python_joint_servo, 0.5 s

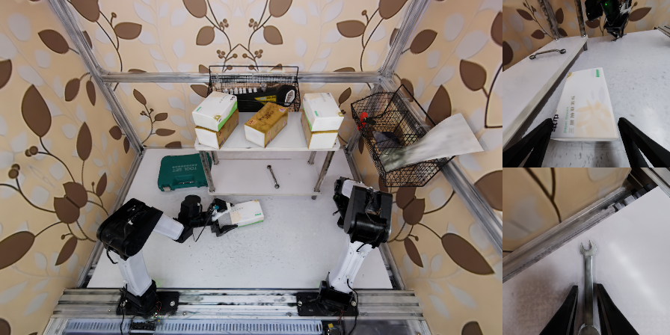R joints -16 114 69 -59 34 113, 258 -470 16, -32 -47 -82, -83 56 0, 26. L joints -27 107 32 46 41 30, 307 33 54, 31 -88 -36, -95 -27 -17, 92. Camera -140 -59 887, 65 1 -76, 0 -100 -1
right.servo_j([-0.282, 1.983, 1.203, -1.023, 0.594, 1.974])
right.gripper.move(0.026)
left.servo_j([-0.466, 1.861, 0.556, 0.799, 0.715, 0.525])
left.gripper.move(0.092)

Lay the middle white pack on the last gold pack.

right.servo_j([-0.286, 2.009, 1.200, -0.998, 0.589, 1.985])
right.gripper.move(0.012)
left.servo_j([-0.485, 2.056, 0.637, 0.895, 0.752, 0.359])
left.gripper.move(0.093)
